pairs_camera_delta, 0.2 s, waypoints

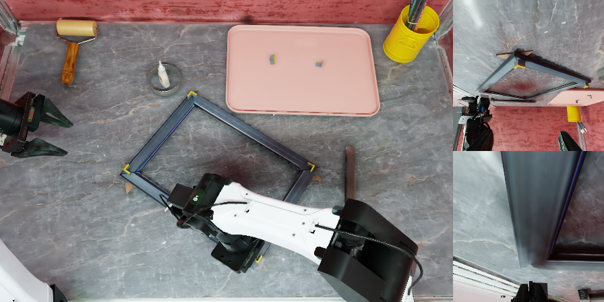R 49 211 773, 31 57 76, 56 -76 33, 2. L -318 -26 754, 65 31 69, 0 -91 41, 54. Camera 836, 1 -40 -92

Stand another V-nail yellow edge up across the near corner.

R: position x=-5 y=+1 z=+12 rotation rx=+0.5 ry=-0.9 rz=+0.2 grip=-2 | L: position x=+0 y=+0 z=+0 rotation rx=-0.1 ry=+0.0 rz=+0.0 grip=+1
